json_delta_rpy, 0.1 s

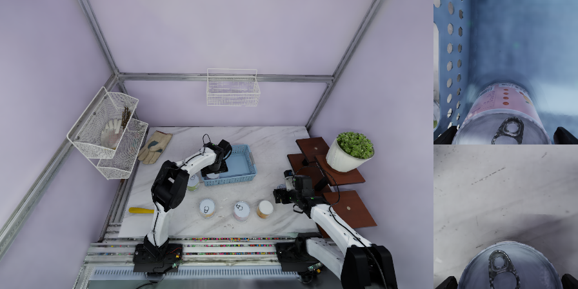R 255 -282 56, 58 8 -81, 13 -99 0, 87. L 369 73 63, 21 6 -98, 23 -97 -1, 82. Camera -122 68 892, 63 -2 -77, -1 -100 1

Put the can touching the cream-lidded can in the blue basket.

{"right": {"grip": 1.00}, "left": {"position": {"x": -0.8, "y": 0.8, "z": 8.9}, "rotation": {"roll": 0.1, "pitch": -0.1, "yaw": -0.5}, "grip": 0.92}}
